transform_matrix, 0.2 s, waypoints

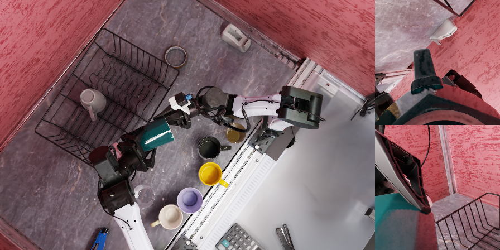R 316 -56 255, 54 84 11, 84 -51 -17, 15. L 306 11 260, 5 -85 -52, 70 -34 63, 77. Camera 138 38 1352, 9 -12 -99, -80 -60 0
right matrix: 0.091 0.839 0.536 0.316 -0.182 -0.515 0.838 -0.056 0.979 -0.174 0.106 0.255; gripper: 0.015
left matrix: 0.714 0.698 0.055 0.306 0.396 -0.338 -0.854 0.011 -0.577 0.632 -0.518 0.260; gripper: 0.077

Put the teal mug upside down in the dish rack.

right matrix: 0.102 0.840 0.534 0.310 -0.176 -0.513 0.840 -0.066 0.979 -0.180 0.096 0.251; gripper: 0.038
left matrix: 0.756 0.649 0.086 0.331 0.419 -0.379 -0.825 0.038 -0.503 0.660 -0.559 0.256; gripper: 0.036
